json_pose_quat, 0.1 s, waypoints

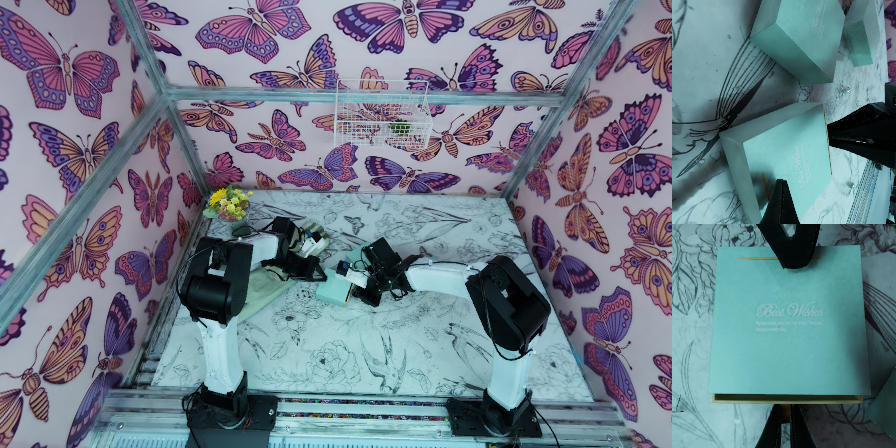R 309 10 26, 15 49 -86, 95 -30 0, 9. L 343 108 48, -3 -75 -66, -38 -60 71, 0. Camera -120 68 861, 64 1 -77, 2 -100 1
{"right": {"position": [0.309, 0.010, 0.026], "rotation": [0.159, -0.777, -0.569, -0.215], "gripper": 0.009}, "left": {"position": [0.343, 0.108, 0.048], "rotation": [0.409, 0.892, -0.183, 0.066], "gripper": 0.000}}

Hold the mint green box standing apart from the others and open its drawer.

{"right": {"position": [0.300, -0.013, 0.026], "rotation": [0.160, -0.777, -0.569, -0.217], "gripper": 0.006}, "left": {"position": [0.341, 0.113, 0.042], "rotation": [0.392, 0.901, -0.176, 0.056]}}
